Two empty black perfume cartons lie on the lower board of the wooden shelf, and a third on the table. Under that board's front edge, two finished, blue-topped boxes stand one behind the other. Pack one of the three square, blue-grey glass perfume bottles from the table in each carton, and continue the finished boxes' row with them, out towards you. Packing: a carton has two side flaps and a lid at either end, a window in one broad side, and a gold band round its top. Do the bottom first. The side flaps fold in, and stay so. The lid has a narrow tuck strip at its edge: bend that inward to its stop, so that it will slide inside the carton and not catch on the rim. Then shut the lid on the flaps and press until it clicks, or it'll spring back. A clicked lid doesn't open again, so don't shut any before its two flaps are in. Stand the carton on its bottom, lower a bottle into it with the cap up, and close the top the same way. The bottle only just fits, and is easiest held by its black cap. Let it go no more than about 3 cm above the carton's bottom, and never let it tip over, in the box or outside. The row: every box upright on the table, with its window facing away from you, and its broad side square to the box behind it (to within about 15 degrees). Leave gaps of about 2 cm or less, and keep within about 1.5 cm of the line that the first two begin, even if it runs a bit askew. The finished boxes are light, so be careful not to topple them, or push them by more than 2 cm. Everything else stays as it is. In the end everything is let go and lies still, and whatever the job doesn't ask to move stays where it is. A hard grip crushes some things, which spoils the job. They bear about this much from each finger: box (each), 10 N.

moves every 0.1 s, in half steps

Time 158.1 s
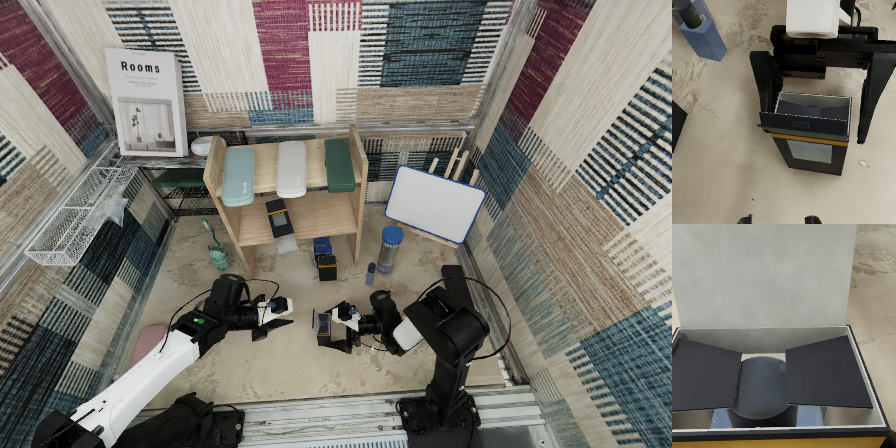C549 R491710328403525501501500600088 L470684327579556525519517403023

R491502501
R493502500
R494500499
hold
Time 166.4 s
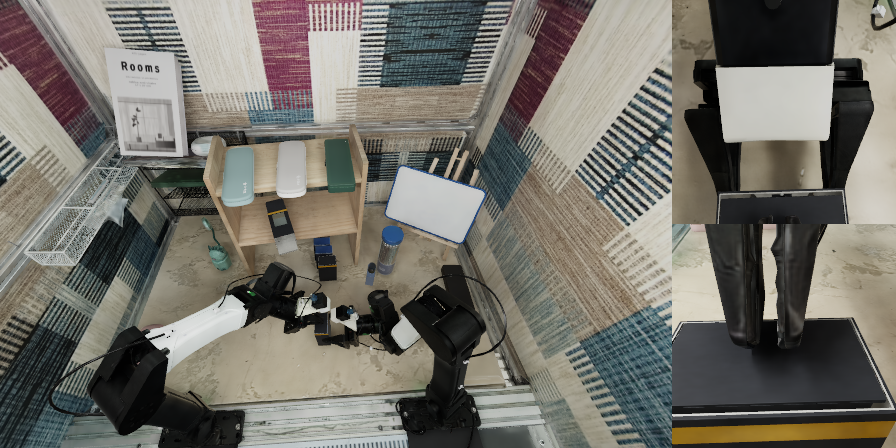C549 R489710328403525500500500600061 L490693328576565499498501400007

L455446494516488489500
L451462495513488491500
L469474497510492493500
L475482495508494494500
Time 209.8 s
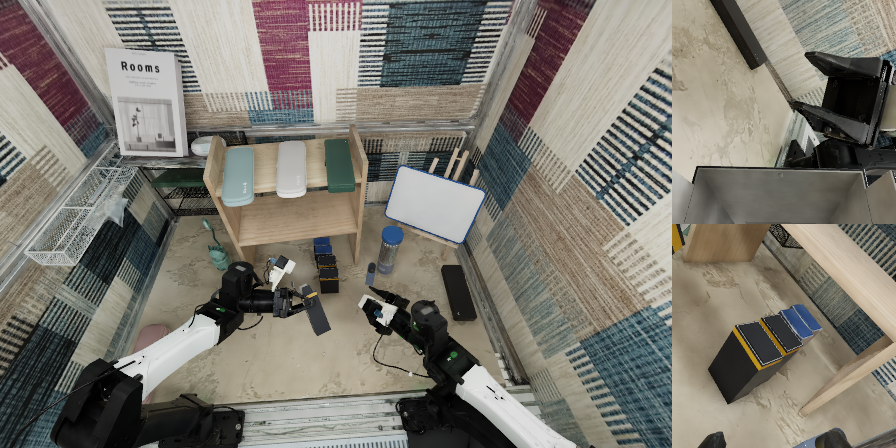C549 R520675339438529573556451567044 L485673332597524507524420445061

R555524574437586539500 L528560481614542531500
R554522572445590540500 L526560482612546530500
R547518572455592543500 L529556485615550526500
R541512574462592548500 L530554487618554523500
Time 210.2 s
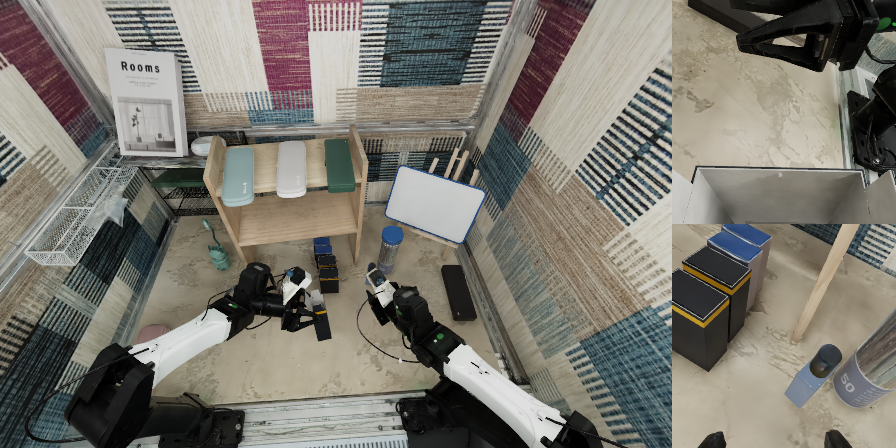C549 R527683349466548581586481547044 L490681329594534501514464408061

R530514579473580545500 L524558489595544518500
R520518583481570540500 L516564491572534513500
R511514580494548531500 L504572492543520509500
R502508581506532523500 L500578493522512507500
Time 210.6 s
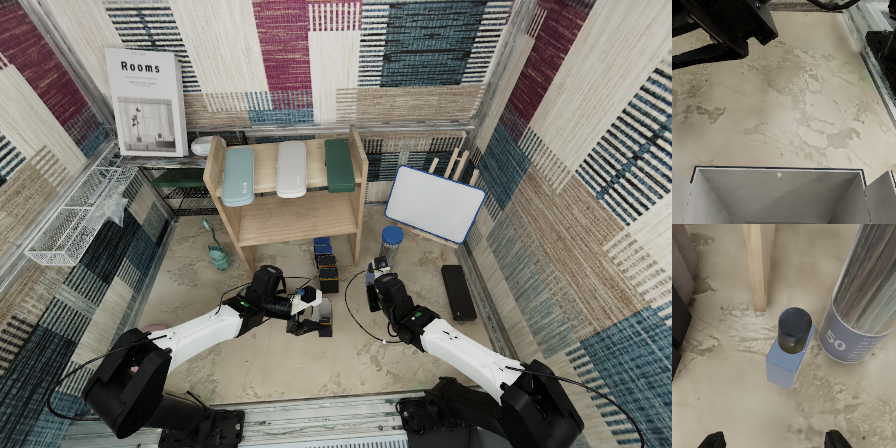C549 R530694357486559579598497520044 L493690329592540498500497400061

R498508574510520515500 L496572491509506503500
R493512571511512509500 L499558491504504502500
R490494556513506508500 L500542493
R488474542516504509500 L498536494
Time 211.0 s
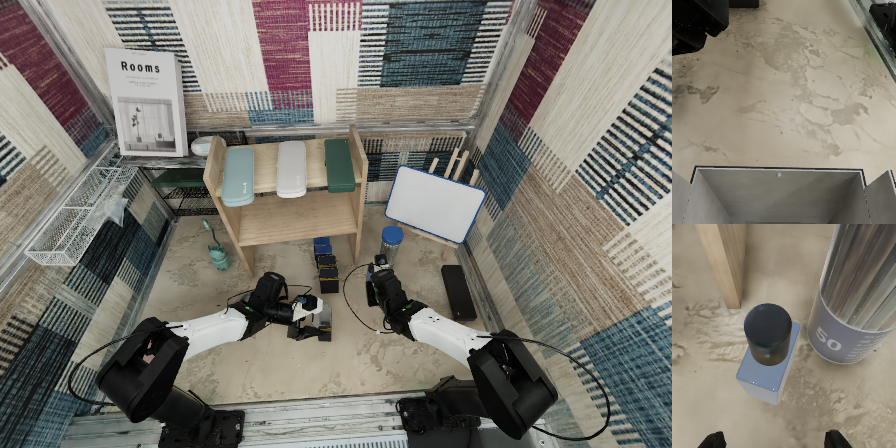C549 R532702363491562578599498514044 L493698328591541498498500400061

R484458533517502510500 L499534491
R486458529516500509500 L497536488497502502500
R486464526515500507500 L498526489
R488464525512500507500 L498520489
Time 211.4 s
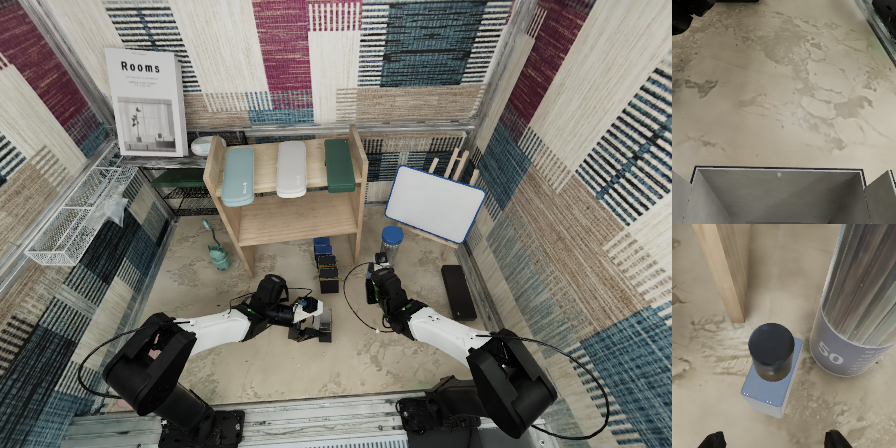C549 R531700365489559580599499514044 L493701328591541498498500400061

R490470521511500505500 L497516488
R495482513507500503500 L497516488
R498498504 L495518486
R502506499 L495518486
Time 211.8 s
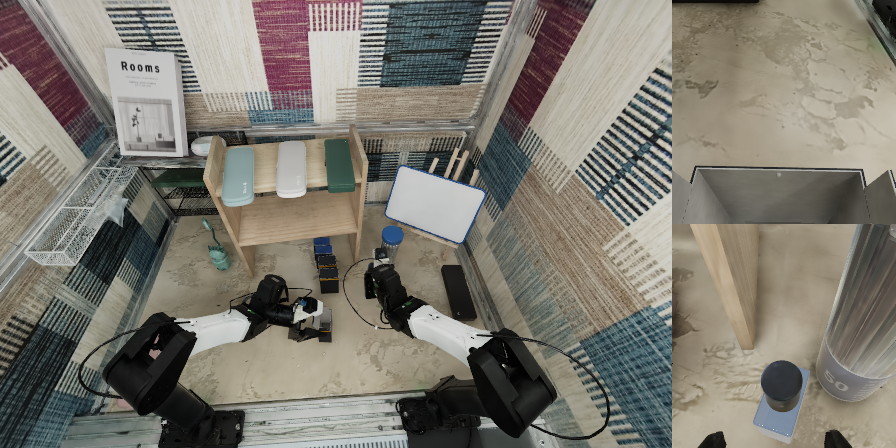C549 R530696367488555583599501513044 L493701328591541498498500400061

R502506499 L497516488
R503504498 L498510494
R502504499 L499502496
R501504497
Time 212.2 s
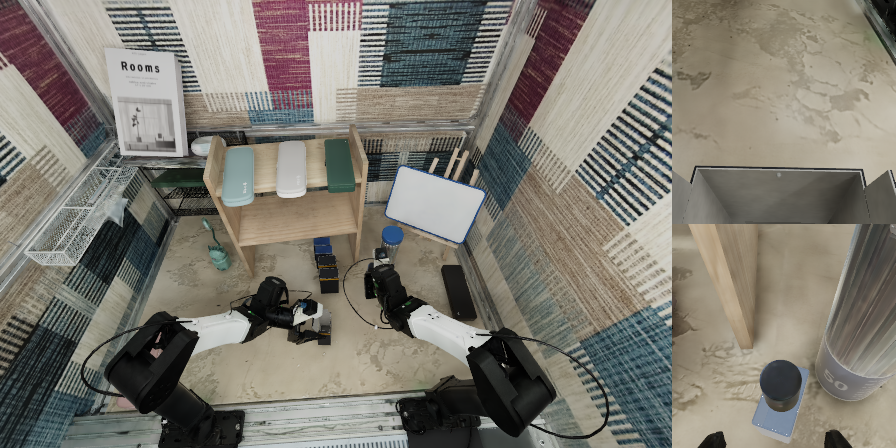C549 R530697368488555583599501513044 L492703327591542497498499400061

R501504497
R501504497
R501504497
R501504497
R501504497 L501500497500500500532
L501500497500500500532
R501504497 L499500498500500500518
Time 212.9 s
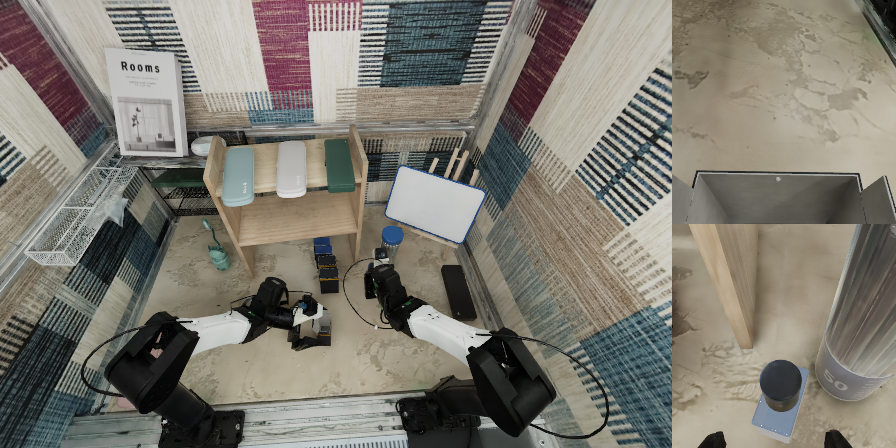C549 R530697368488555583599501513044 L492703327590542497497499400092

R501504497
R502504499
R503504498
R502508513 L482486495496500501500
R499516527501500502500 L466474489492502503500
R500522539 L454458490492502503500
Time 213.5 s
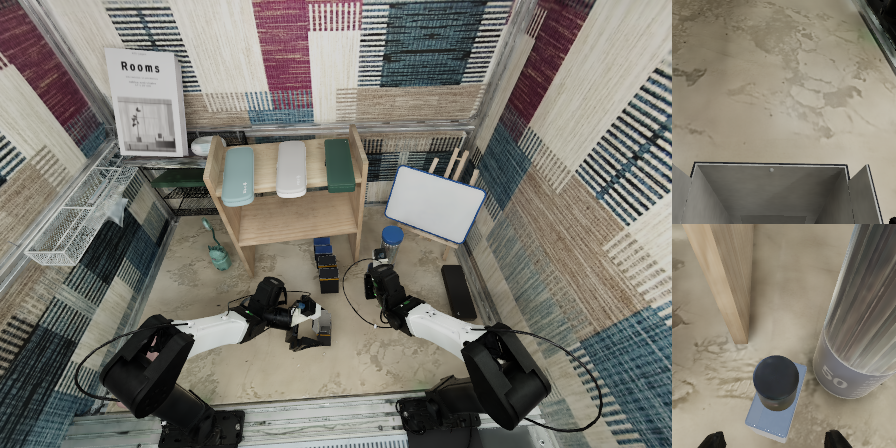C549 R531700369490557581599500513044 L490701326590543497497498400092

R498514547505500504500 L449448496496502501500
R493500546509498506500 L444446500498496501500
R487488548510496508500 L438444501499490503500
R484486545510496508500 L411446486495470503500
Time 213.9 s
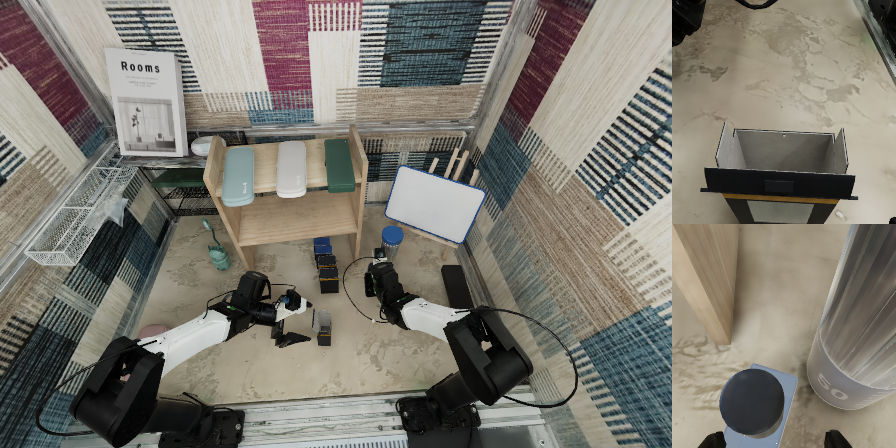C549 R531706373491558581599499512044 L480693327590543503503500400092

R484488545509498506500 L389448472491454504500
R487488533508498504500 L372456462485440503500
R490484524506498505500 L370462463479434505500
R492478517506498505500 L373468466475432503500
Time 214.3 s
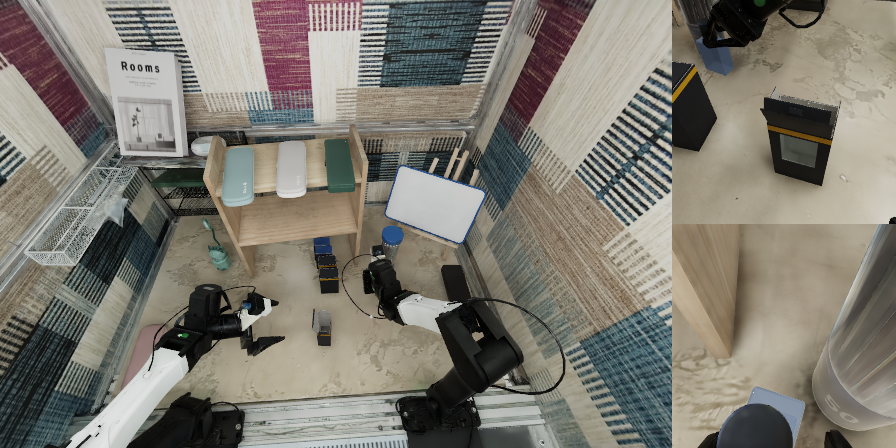C549 R531707376491558581599499512044 L461680324586541531532504405092

R492478517506498505500 L374474465471432500500
R491478516506498505500 L370472473478430500500
R491478516506498505500 L367462482488430501500
R493482512506498505500 L416468487490456500500
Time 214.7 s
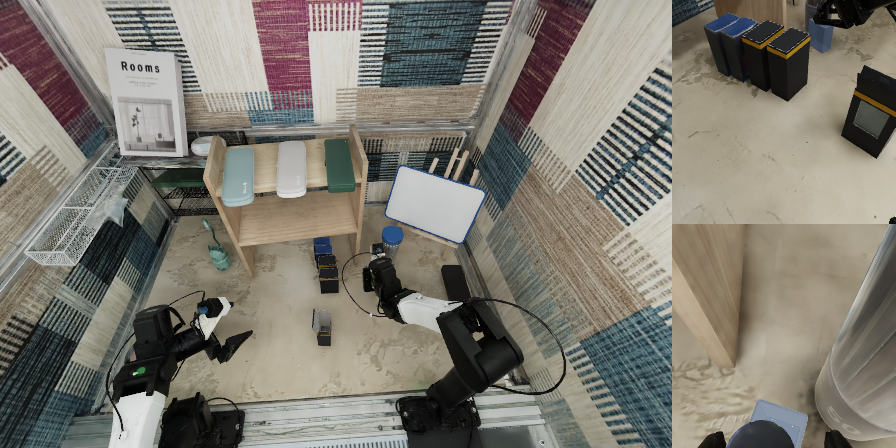C549 R530706377489557582599500513044 L437673323565542564569504428092

R496490508 L469480483493484497500
R499496503 L510498479492504496500
L510498486495504496500
L506494491
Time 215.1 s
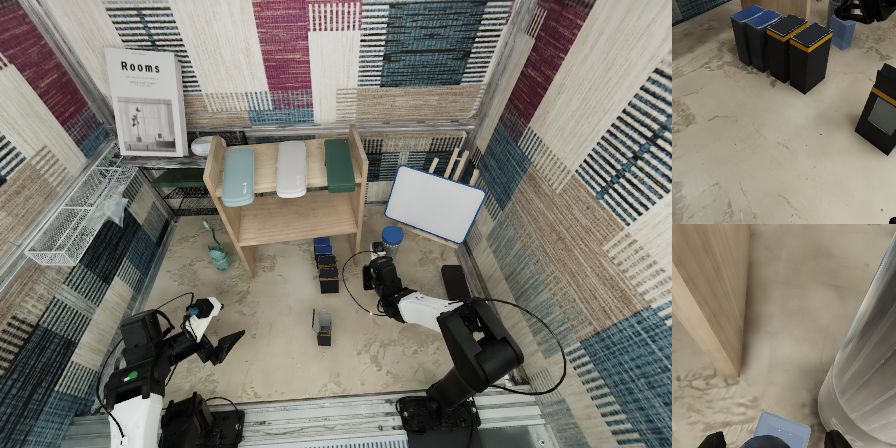C549 R530705378488555583599501514044 L435673322562543565572501431092

L505492494
L504492495
L503490498
L502492499
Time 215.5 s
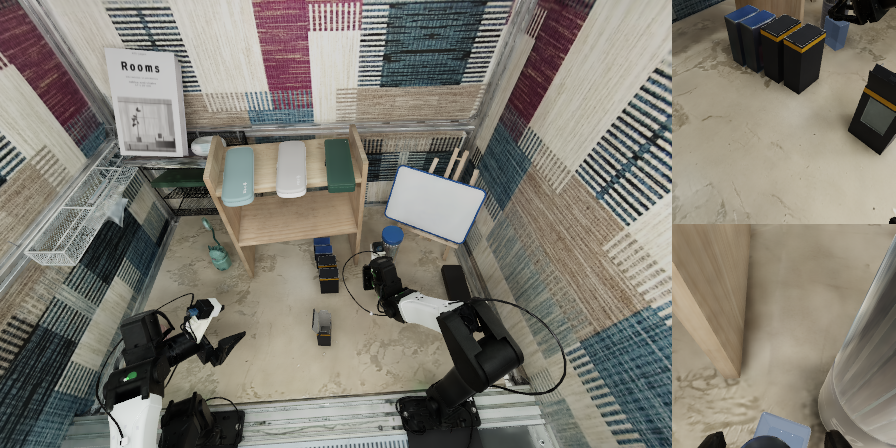C549 R530705378488555583599501514044 L436672321563543564571500430092

L500494500
hold
hold
hold
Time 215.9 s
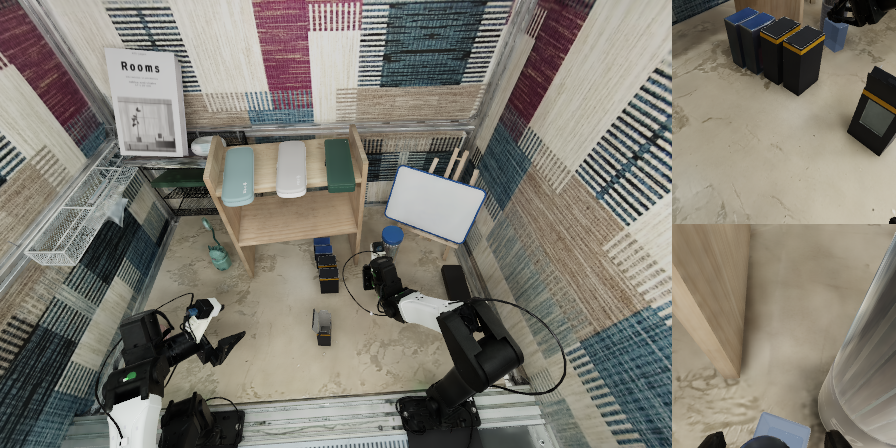C549 R530705378488555583599501514044 L436672321563543564571500430092

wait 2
R499502498499502498495
R499500498499502498495
R500502500499502498492
R502500499499502498492
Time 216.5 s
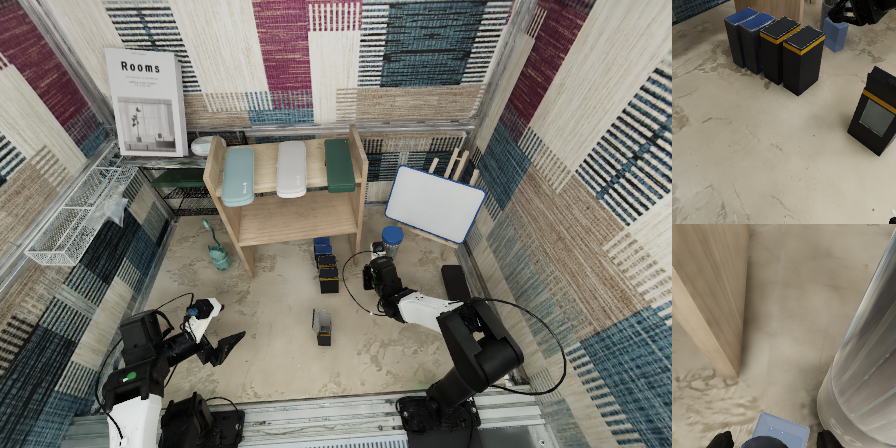C549 R530704378488555583599501513035 L436672321563543564571500430092

R502500499499502498492
R500500500499500498492
R502502499500500500492
R500500500500500500492
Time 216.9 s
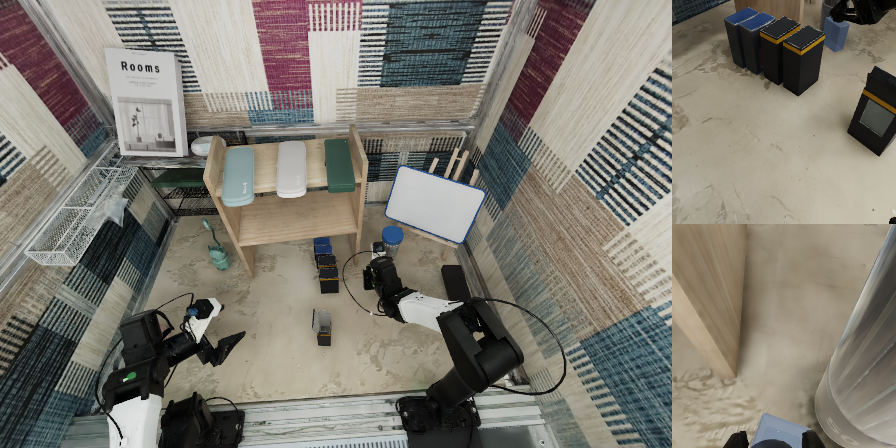C549 R530705378489555583599501513024 L436672321563543564571500430092

R500500500500500500492
R500500500500500500492
R500500500500500500495
R500500500500500500495
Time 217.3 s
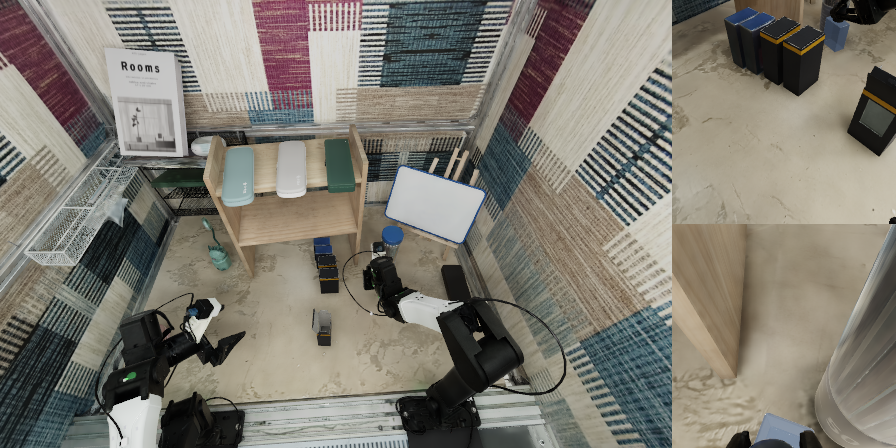C549 R530705378489555583599501513022 L436672321563543564571500430092

R502486492499500498506
R506470484498502497500
R504466461
R500462444
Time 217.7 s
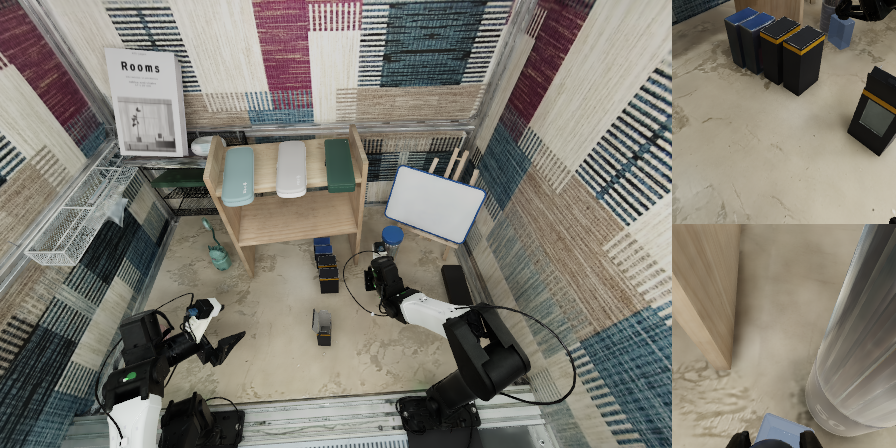C549 R531701376490556582599499512022 L436672321563543564571500430092

R495472429
R499496421498500501500
R504514434
R503518444497502502500
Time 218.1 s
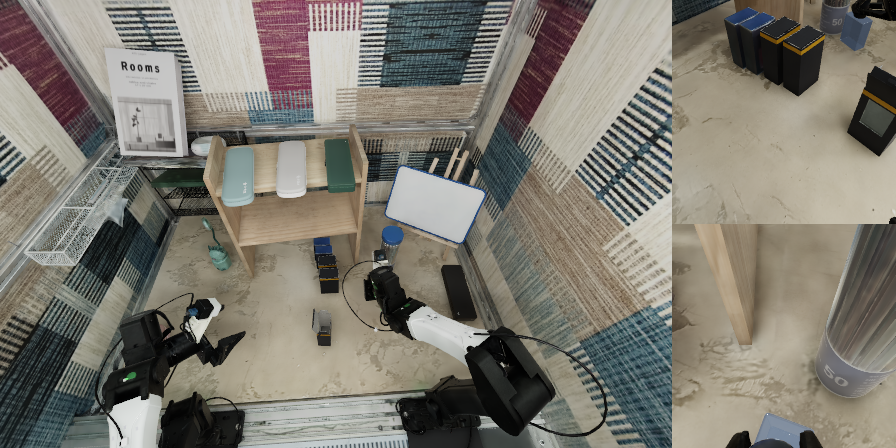C549 R530698366489555583599500513022 L436672321563543564571500430092

R500514454501502504500
R499510457
R498512470
R499512481
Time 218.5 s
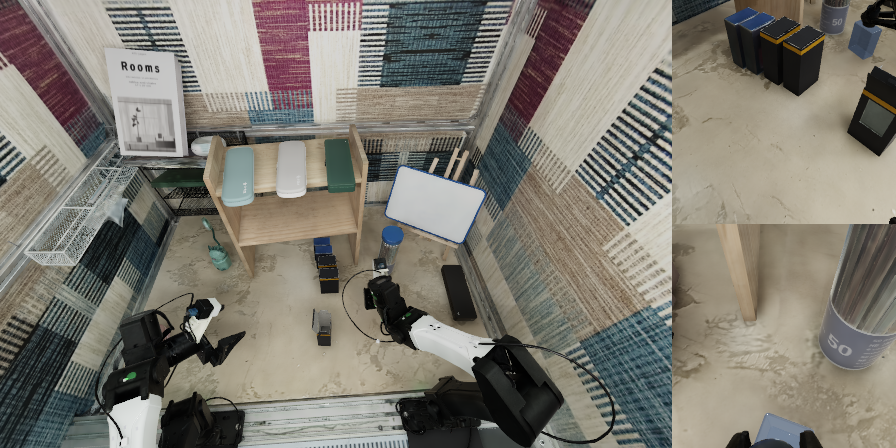C549 R529700361489556582599500513022 L436672321563543564571500430092

R501518487
R499514491502500503500
R497514492
R497518492
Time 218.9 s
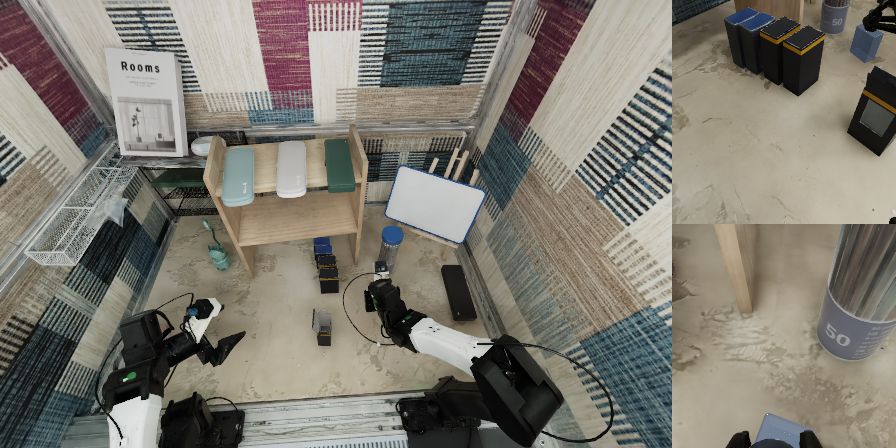C549 R530702360489555583599500513022 L436672321563543564571500430092

R497522492499498503500
R497518492
R497510495
R495506496
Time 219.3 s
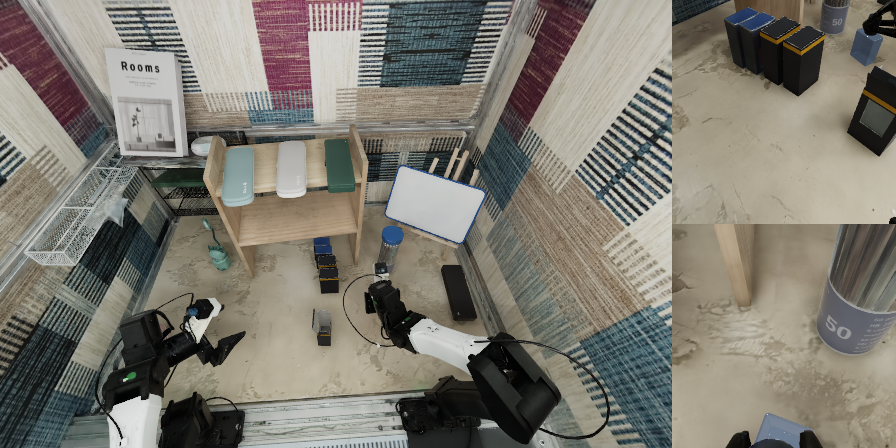C549 R530704359490556582599500513022 L436672321563543564571500430092

R497508495
R497508495
R495508493
R497508495
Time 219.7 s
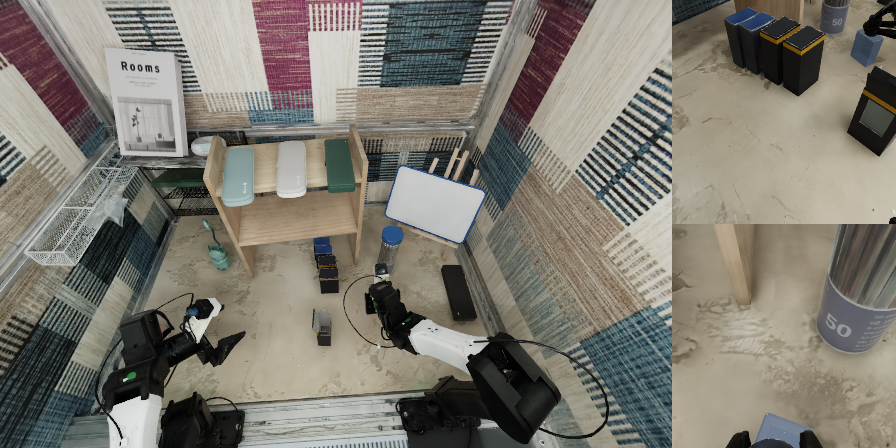C549 R530704359489556582599500513022 L436672321563543564571500430092

R495504496
R494500499
R496500498
hold
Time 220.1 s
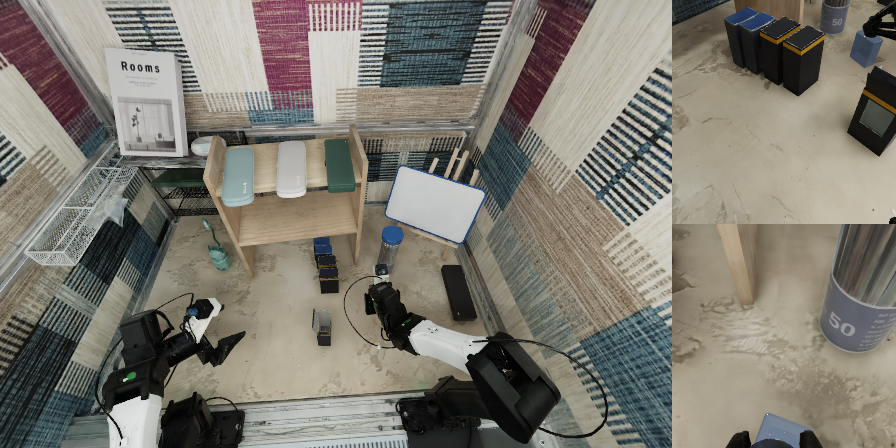C549 R530704359488555582599501513022 L436672321563543564571500430092

hold
hold
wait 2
R500500500501500497536
R500500500499500498536
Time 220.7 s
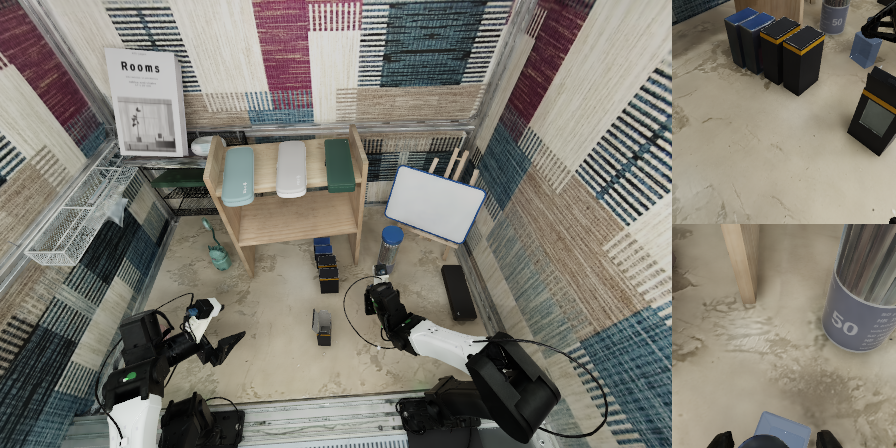C549 R530705359488555582599501514047 L436672321563543564571501430092

R500500500501502497521
hold
hold
R504500502
